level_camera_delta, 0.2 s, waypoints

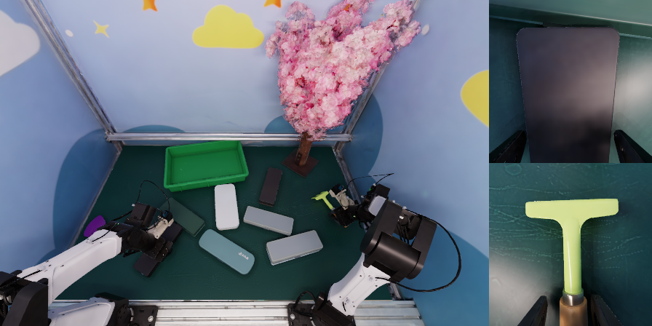R 386 790 409, -29 85 44, 87 4 49, 44. L -300 789 271, 11 97 22, 90 0 -44, 89. Camera 808, 1 76 65, 100 -1 0

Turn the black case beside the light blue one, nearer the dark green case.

R501507503499501499456 L497510497499499500461
